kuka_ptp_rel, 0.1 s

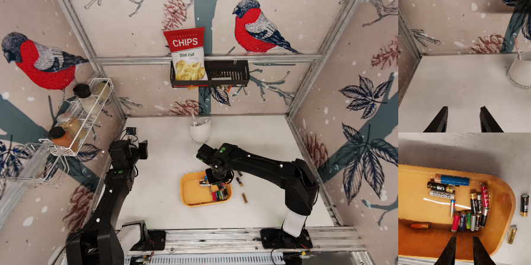R joints 54 106 85 -67 3 39, 218 -24 105, 5 1 -100, 24 -97 0, 19. L joints 9 63 37 3 12 4, 366 323 213, 92 -6 -39, -6 -100 1, 37. Camera -109 55 858, 63 0 -77, -1 -100 -1

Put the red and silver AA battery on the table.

R: PTP_REL {A1 1.38, A2 1.51, A3 -1.98, A4 2.88, A5 -0.20, A6 1.95}
R: GRIP(18.1)
L: GRIP(37.0)
